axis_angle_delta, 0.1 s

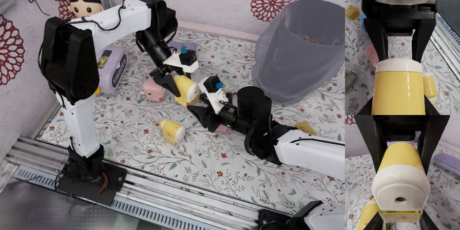R 240 41 161, 39 86 -32, 91 -41 0, 47. L 265 92 188, -33 -65 -68, -90 43 2, 48. Camera -134 -5 695, 50 16 -85, 28 -96 -2

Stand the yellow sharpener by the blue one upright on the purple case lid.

right position: 0.5 0.5 -0.2; rotation: -0.75 0.02 -0.66 1.0; gripper: 3.3
left gripper: 3.0
